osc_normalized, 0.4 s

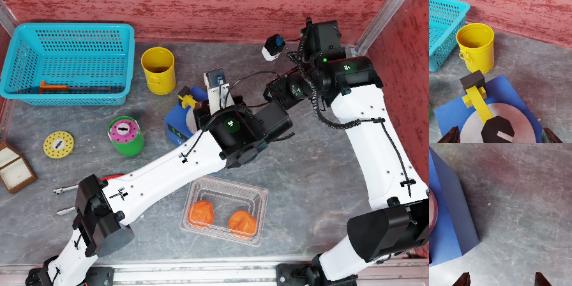R 413 -186 234, 42 28 -86, 56 -83 1, 44. L 372 -32 238, 81 29 -51, 34 -94 2, 59. Camera 13 2 851, 39 -6 -92, -2 -100 6

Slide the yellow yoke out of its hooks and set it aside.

[0.000, 0.000, 0.000, 0.000, 0.000, 0.000, -0.01, -0.012, -0.045, 0.061, -0.040, -0.023, -0.002, -0.33]
